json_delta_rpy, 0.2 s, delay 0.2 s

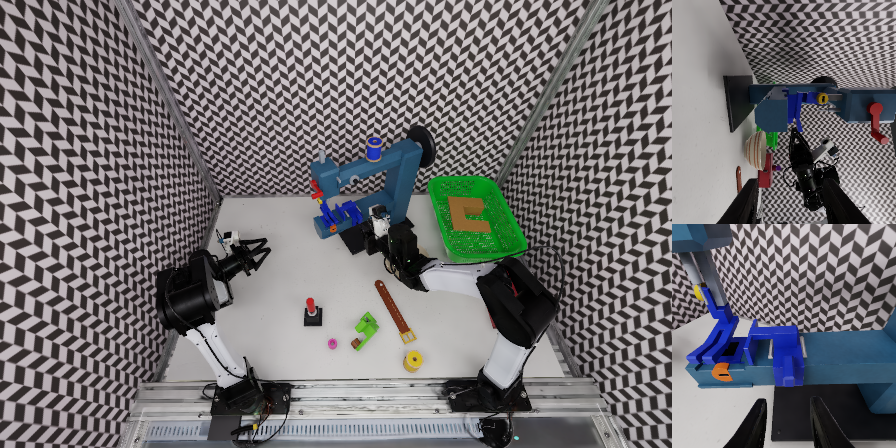R 438 -18 180, 86 44 -25, 45 -89 -1, 35. L 385 298 154, 60 -80 0, -1 0 100, 45. Camera -120 72 884, 63 1 -78, -1 -100 -2

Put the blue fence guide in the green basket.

{"right": {"position": {"x": 2.6, "y": 1.3, "z": -0.7}, "grip": 0.37}, "left": {"grip": 0.50}}
